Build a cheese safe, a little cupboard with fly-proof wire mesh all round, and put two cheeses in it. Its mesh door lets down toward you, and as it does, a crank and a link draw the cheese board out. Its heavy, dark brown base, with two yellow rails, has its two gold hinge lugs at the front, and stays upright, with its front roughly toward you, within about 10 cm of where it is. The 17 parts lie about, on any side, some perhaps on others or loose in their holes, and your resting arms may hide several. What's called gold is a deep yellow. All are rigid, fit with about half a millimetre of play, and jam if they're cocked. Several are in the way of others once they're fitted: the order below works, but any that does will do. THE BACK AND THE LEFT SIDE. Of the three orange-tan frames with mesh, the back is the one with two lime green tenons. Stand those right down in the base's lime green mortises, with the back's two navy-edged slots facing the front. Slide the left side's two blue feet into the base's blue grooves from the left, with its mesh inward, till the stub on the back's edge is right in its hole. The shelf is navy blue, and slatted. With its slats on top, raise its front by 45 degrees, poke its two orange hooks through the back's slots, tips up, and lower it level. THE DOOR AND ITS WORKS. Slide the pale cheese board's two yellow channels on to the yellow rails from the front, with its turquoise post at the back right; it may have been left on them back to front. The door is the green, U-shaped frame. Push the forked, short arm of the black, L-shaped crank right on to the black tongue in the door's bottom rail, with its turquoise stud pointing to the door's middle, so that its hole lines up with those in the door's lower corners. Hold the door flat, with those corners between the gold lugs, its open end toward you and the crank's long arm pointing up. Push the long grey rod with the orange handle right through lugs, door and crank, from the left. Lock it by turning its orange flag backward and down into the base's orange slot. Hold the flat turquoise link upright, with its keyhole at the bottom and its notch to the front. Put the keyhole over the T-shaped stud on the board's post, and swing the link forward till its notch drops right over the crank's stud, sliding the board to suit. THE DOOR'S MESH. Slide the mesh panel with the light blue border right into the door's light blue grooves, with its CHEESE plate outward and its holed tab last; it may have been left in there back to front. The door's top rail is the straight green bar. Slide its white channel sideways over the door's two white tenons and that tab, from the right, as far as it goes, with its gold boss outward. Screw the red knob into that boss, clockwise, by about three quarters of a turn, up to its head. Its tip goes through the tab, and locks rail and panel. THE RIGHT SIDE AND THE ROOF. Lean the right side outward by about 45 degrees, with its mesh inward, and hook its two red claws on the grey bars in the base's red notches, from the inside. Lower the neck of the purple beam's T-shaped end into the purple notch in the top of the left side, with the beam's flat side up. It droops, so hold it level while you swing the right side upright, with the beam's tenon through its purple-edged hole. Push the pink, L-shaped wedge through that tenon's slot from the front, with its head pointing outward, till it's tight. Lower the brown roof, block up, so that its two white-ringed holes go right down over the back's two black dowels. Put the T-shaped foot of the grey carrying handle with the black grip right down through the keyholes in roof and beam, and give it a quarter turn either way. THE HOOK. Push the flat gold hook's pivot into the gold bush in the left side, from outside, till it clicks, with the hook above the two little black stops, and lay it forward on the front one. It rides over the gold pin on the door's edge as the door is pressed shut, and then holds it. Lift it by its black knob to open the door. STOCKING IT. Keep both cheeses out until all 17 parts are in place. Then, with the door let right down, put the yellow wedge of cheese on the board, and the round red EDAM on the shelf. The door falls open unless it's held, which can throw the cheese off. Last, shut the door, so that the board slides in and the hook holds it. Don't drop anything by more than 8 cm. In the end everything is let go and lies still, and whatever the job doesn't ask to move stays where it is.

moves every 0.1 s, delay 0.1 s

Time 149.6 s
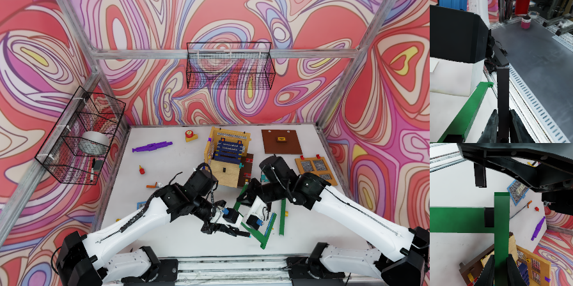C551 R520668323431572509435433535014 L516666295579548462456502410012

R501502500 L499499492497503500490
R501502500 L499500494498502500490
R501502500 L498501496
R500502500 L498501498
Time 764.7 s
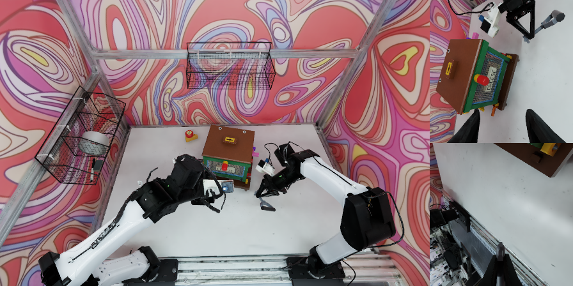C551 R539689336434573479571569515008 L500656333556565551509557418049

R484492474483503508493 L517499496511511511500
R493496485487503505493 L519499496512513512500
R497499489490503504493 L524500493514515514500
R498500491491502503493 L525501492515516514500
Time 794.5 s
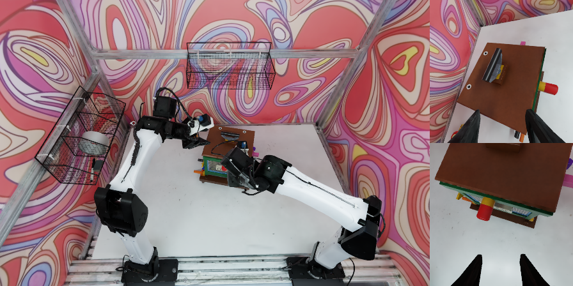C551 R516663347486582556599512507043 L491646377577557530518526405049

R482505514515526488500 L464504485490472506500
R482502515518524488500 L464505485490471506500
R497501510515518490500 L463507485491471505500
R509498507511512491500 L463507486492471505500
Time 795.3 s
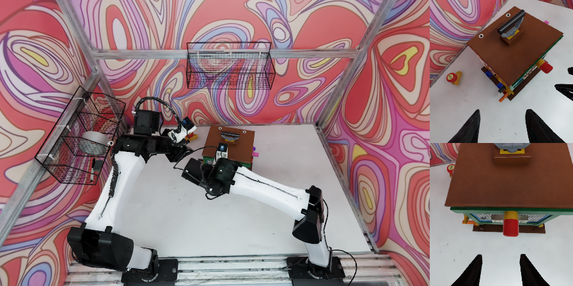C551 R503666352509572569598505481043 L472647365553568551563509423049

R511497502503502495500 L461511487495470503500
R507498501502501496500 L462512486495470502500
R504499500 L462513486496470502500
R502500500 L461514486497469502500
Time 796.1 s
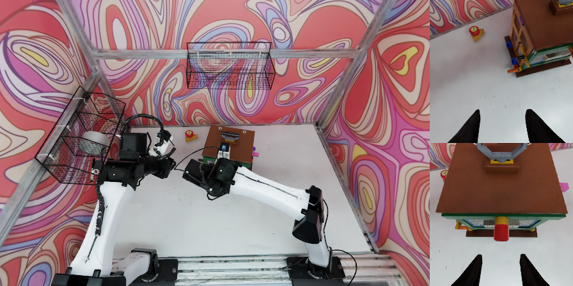C551 R506665352514569571598501479043 L456654354527573562591500460049

L469511495502476502500
L473509497503480502500
L477507499503483503500
L479507499504485503500
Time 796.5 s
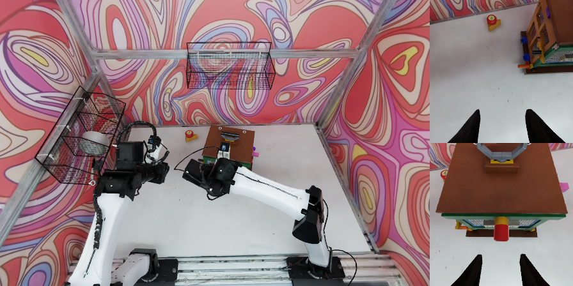C551 R506665352514569571598501479043 L449658350517574565597498477049

L481506500504487503500
L482506500504487503500
L482505500504488503500
L482505500504488504500
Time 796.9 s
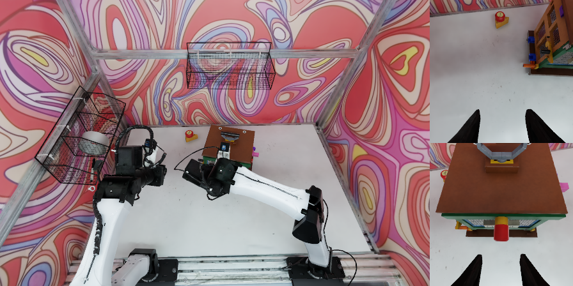C551 R506665352514569571598501479043 L447660349513574566599496485049

L483504500504490504500
L486502502504492504500
L488500503503493504500
L489500503503494504500
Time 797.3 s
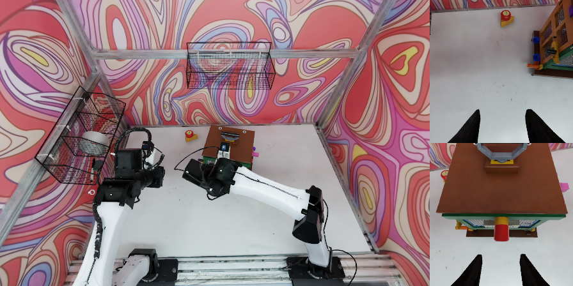C551 R506664352514569571598501479043 L445661348510574567599496490049

L489500503503494505500
L490500503503495505500
L491500502503495504500
L494499501502497503500
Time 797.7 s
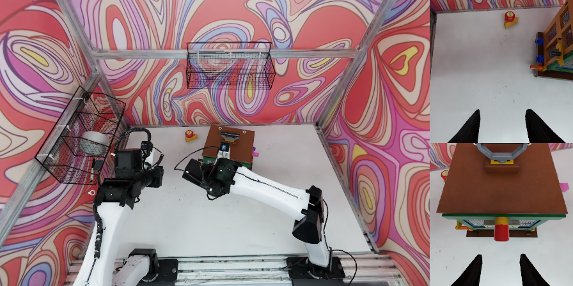C551 R506664352514569571598501479043 L444661349506573568600498493049

L496499501
hold
hold
hold
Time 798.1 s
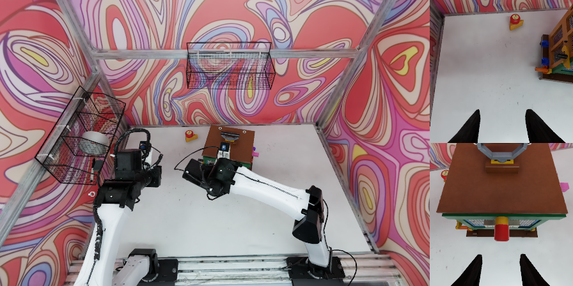C551 R506665352514570570598501479043 L442661349503572570600500496049

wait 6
R502507507
R505512513500501500500
R505513513
R506512514
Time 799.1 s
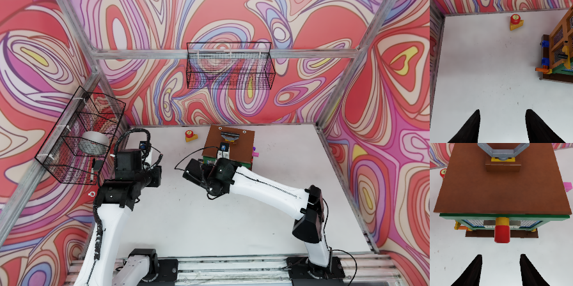C551 R507667354515570570598500479043 L442661349503572570600500496049

R503510513
R502510511
R502508510
R502505509
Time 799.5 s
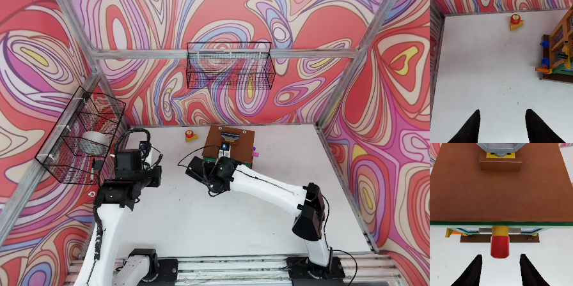C551 R508671357516570570598499479043 L442661349503572570600500496049

R502503506
R502503505
R503504506
R504506507
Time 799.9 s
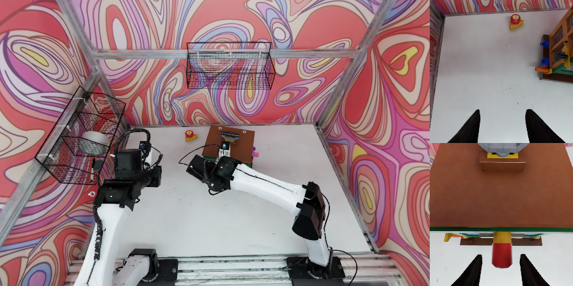C551 R507672359515570570598500479043 L442661349503572570600500496049

R504504506
R503501504
R502500502
R502500501
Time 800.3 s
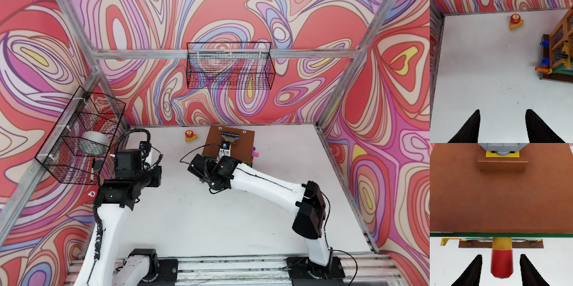C551 R508674361515570570598500479043 L442661349503572569600500496049

R503500500
R503500500
R503499500
R502496501
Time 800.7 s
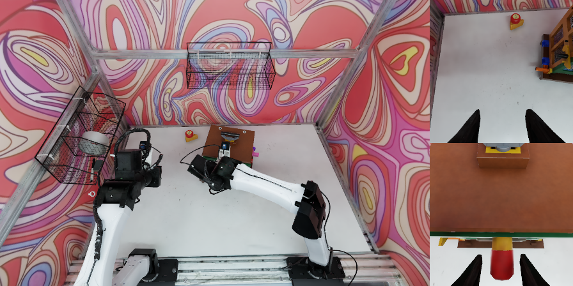C551 R508675361515570569598499479043 L442661349503572569600500496049

R502494500
R501494500
R501494499
R501496499
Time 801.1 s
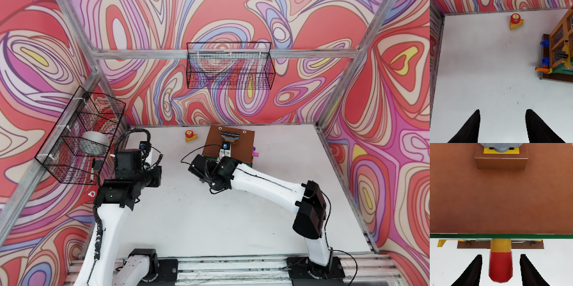C551 R508675361515570570598500479043 L442661349503572569600500496049

R500498499
R500500500
hold
hold
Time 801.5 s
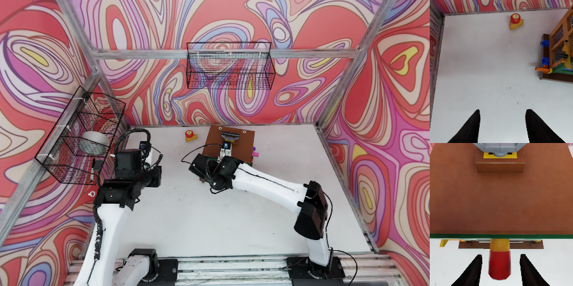C551 R508674361514570570598501479043 L442661349503572569600500496049

R500501500500500500495
R500501500500500500495
R500501500500500500494
R500500500500500500494
R499500500500500500494
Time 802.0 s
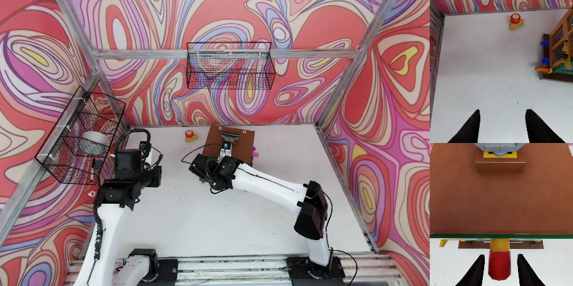C551 R508674361514570570598501479034 L442661349503572569600500496049

R500500500500500500494
R500500500500500500494
R500500500500500500494
R500500500500500500494
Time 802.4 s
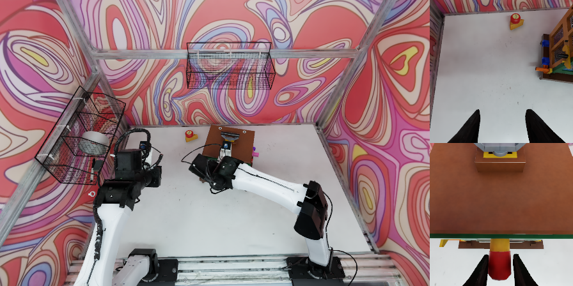C551 R508674361514570570598501479026 L442661349503572569600500496049

R500500500500500500494
R501500500500500499494
R501500500500500499495
R501500500500500499495
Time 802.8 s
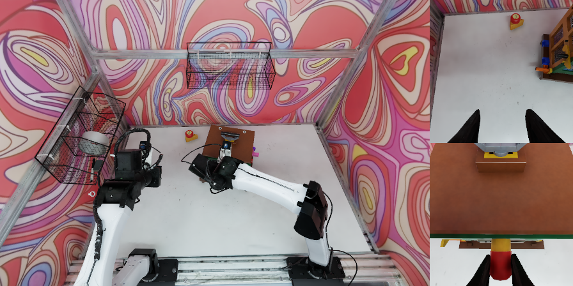C551 R508674361514570570598502479023 L442661349503572569600500496049

R500500500500500499507
hold
hold
hold
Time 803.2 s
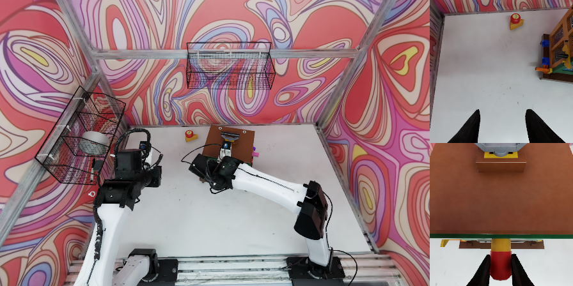C551 R508674361514570570598502479023 L442661349503572569600500496049

L510508507504505495460
L520517514507510490460
L529522520510515486470
L533515525514517484490
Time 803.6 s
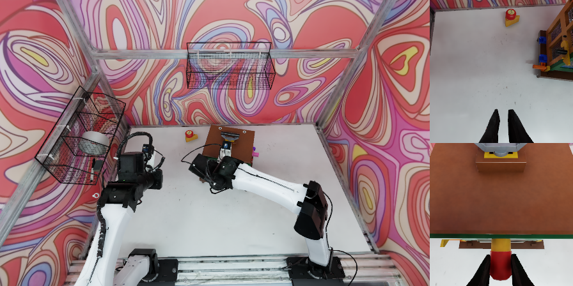C551 R508674361514570570598501479023 L446670350512573568599494490000

L535507530518518483500
L536505532520520482500
L537504532520521483500
L537503532521521483500
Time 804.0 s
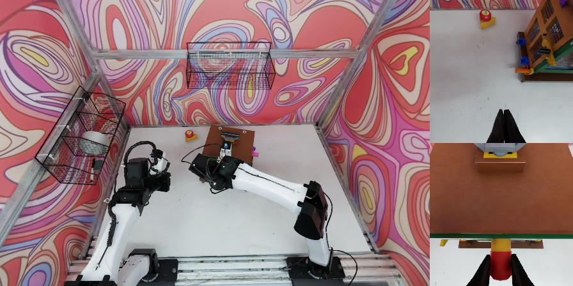C551 R508673361514570570598501479023 L454679356531564570595481475000

L539499531523522484500
L539498529523523485500
L530488522520518489500
L527485521520517490500
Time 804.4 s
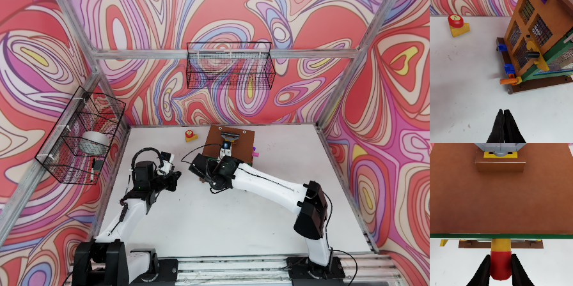C551 R508674361514570570598501479023 L462688363551551569586472458000

L526485518520516490500
L526494516517516491500
L520494509513513493500
L518488509513511494500
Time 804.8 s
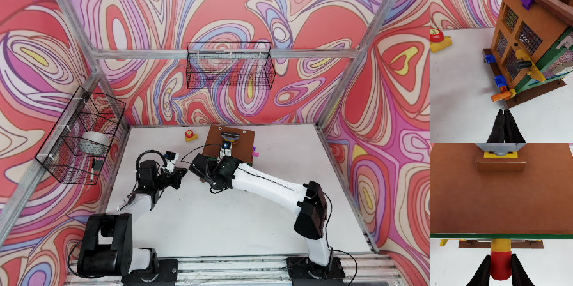C551 R508674361514570570598501479023 L468691368563539567577471444000

L516486508513510494500
L516492507510510495500
L514495505508509495500
L513493505508508495500
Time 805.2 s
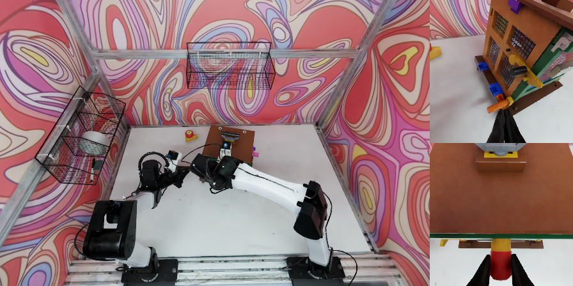C551 R508674361514570570598501479023 L472692371570532564571472436000

L512492505508508496500
L512493505507508496500
L512493505506507496500
L510491505506506496500
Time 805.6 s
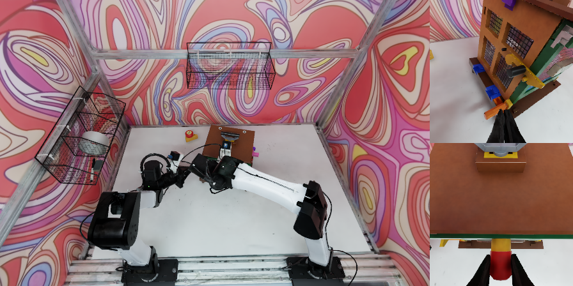C551 R508674361515570570598501479023 L474694371574528561567473431000

L508488504506505497500
L506486504505504497500
L505487504504503498500
L504488504504503498500
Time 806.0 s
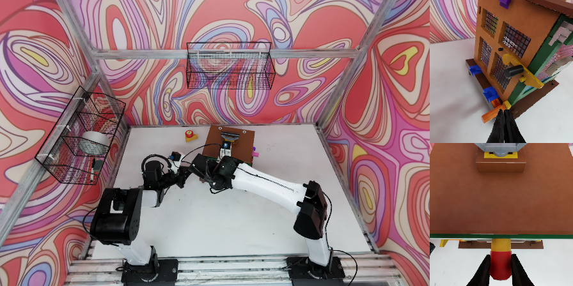C551 R508674361515570570598501479023 L475694372575527560566473430000

L504488504504502498500
L504491503503502498500
L502495501
L501498500
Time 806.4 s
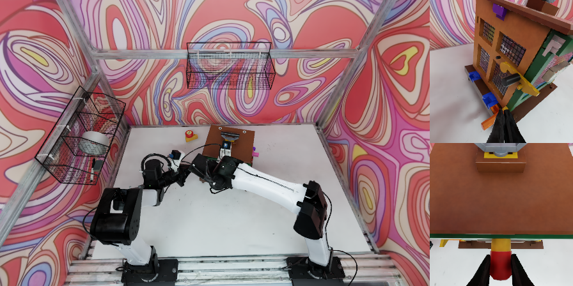C551 R508674361515570570598501479023 L476691373577523560564475428000

hold
hold
hold
L507503507
L514506512
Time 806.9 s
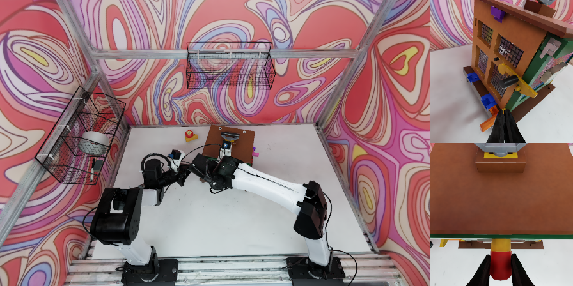C551 R508674361515570570598501479023 L476691373577523559563474427000

L513505512
L511505513
L508503514501496501500
L509503514501496501500
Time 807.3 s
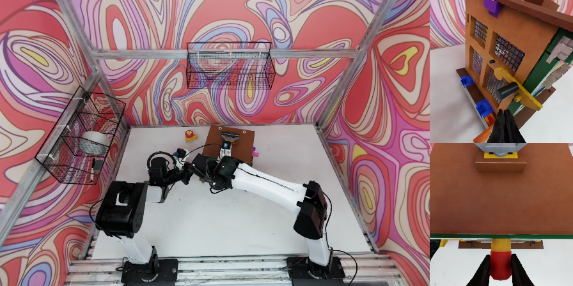C551 R508674361515570570598501479023 L481692375579523557561473426000

L506504511500496501500
L501498508500496501500
L497493507500496501500
L497489505500497501500
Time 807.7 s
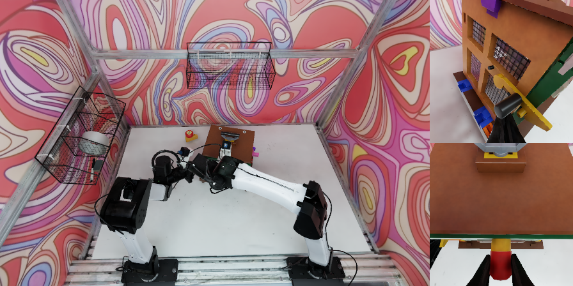C551 R508674361515570570598501479023 L484693378579523557561474426000

L497487503500497501500
L497488502500497501500
L497490502501497501500
L497494502500497501500
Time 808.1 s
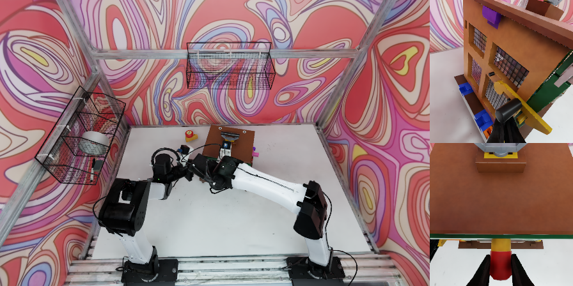C551 R508674361515570570598501479023 L484691378579523557562473426000

L497495502500497501500
L497495502501497501500
L496494502501497501500
L497494502
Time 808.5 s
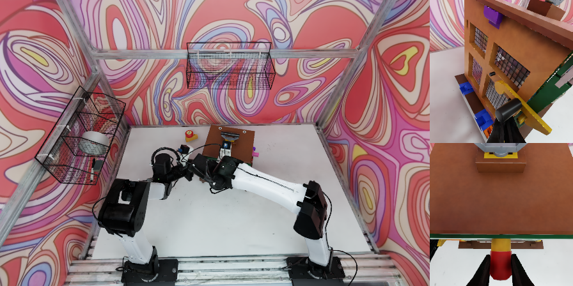C551 R508674361515570570598501479023 L484690378578523558563473427000

L498496501
hold
hold
hold
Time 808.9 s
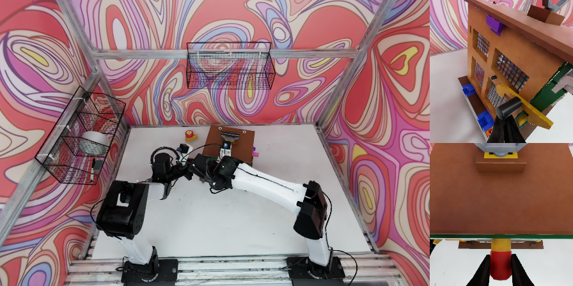C551 R508674361515570570598501479023 L483689379577523559564474427000

hold
hold
R497504489502500500500
R493507478503499500500
R493512470504499500500
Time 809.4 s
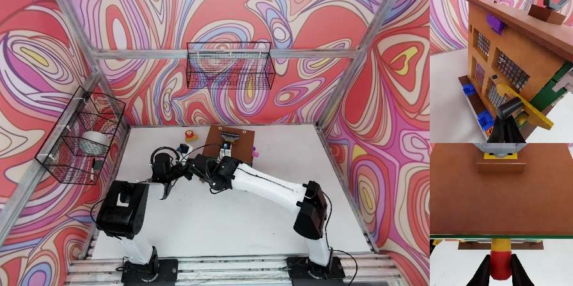C551 R508674361516568572598500478023 L483689379577523560564474428000

R491515464502499501500
R492520464500499503500
R492524465499500504500
R492528464498499504500
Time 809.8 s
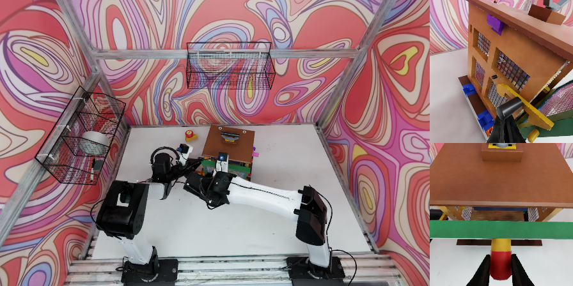C551 R507676354518559579598498479023 L483689379577523560564474428000

R492532464496499504500
R493535466496499504500
R493538468495500504500
R493541470496500503500
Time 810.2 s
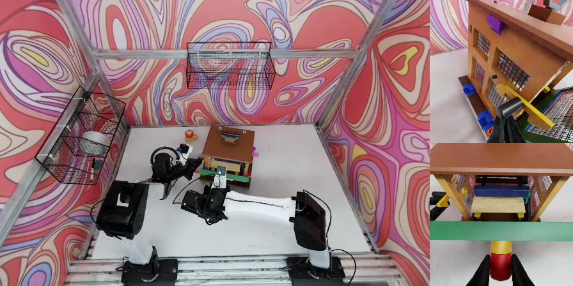C551 R505682346517554583598500479024 L483689379577523560564474428000

R493543473496500502500
R495546475497500500500
R495548478497500500500
R496549482497501501500
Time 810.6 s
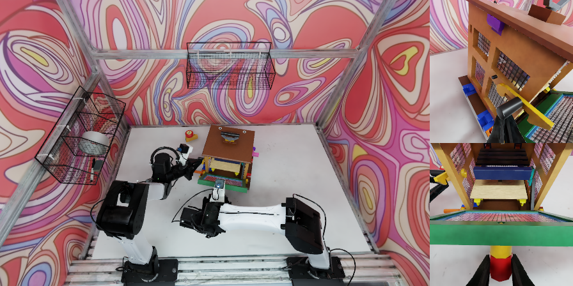C551 R503691339517549585598501480024 L483689379577523560564474428000

R497549485498501501500
R498549490499501501500
R499548493499501501500
R499545496499501501500
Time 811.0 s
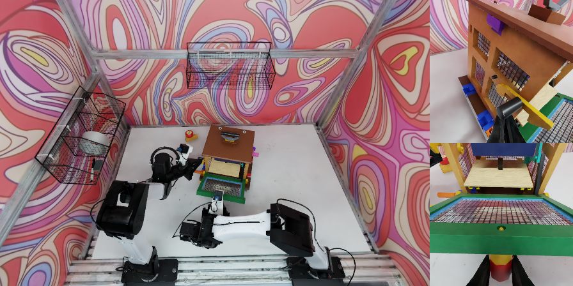C551 R503702336517546587598500481023 L483689379577523560564474428000

R500539499499501501500
R500533500499501501500
R500523500
R501520501499501501500
